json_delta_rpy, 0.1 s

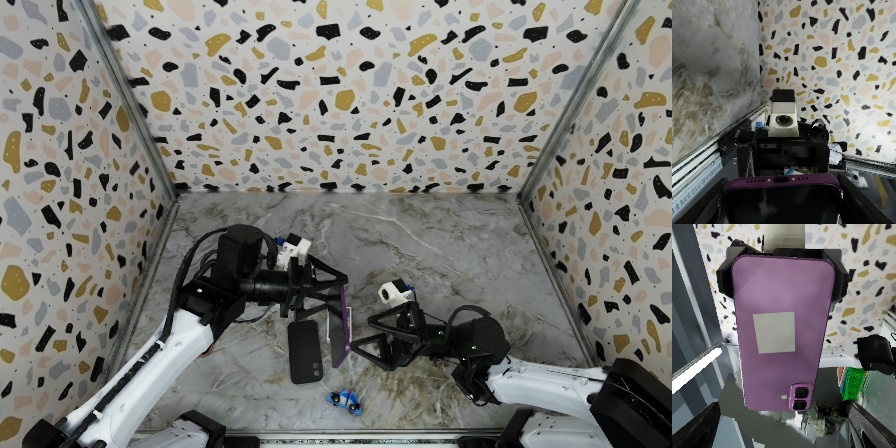R 133 0 286, -4 96 26, -3 26 -96, 92. L 211 57 299, 9 -96 -28, 5 -27 96, 72. Camera -138 62 889, 65 -1 -76, 0 -100 1

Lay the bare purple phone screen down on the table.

{"right": {"grip": 1.00}, "left": {"position": {"x": -2.3, "y": -2.0, "z": -0.1}, "rotation": {"roll": 0.0, "pitch": 0.0, "yaw": -0.4}, "grip": 0.66}}
